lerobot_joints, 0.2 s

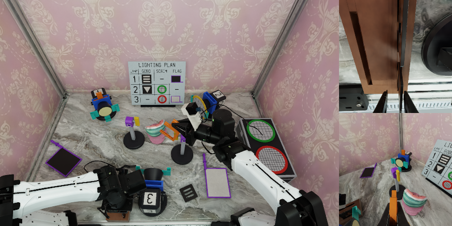R joints 21 70 46 11 -40 -3, 313 -72 272, 47 86 -21, 86 -49 -10, 8. L joints -65 76 47 -62 0 -63, 80 128 70, -1 1 -100, -4 -100 -1, 22. Camera -127 -39 879, 63 -1 -77, -1 -100 1
{"right_j1.pos": 20.7, "right_j2.pos": 70.0, "right_j3.pos": 45.5, "right_j4.pos": 10.9, "right_j5.pos": -39.8, "right_j6.pos": -3.1, "right_grip.pos": 8, "left_j1.pos": -65.0, "left_j2.pos": 76.2, "left_j3.pos": 47.1, "left_j4.pos": -61.5, "left_j5.pos": -0.1, "left_j6.pos": -63.0, "left_grip.pos": 24}

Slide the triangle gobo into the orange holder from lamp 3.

{"right_j1.pos": 20.7, "right_j2.pos": 70.0, "right_j3.pos": 45.5, "right_j4.pos": 10.9, "right_j5.pos": -39.8, "right_j6.pos": -3.1, "right_grip.pos": 0, "left_j1.pos": -64.6, "left_j2.pos": 77.6, "left_j3.pos": 47.2, "left_j4.pos": -59.5, "left_j5.pos": -0.3, "left_j6.pos": -63.2, "left_grip.pos": 8}
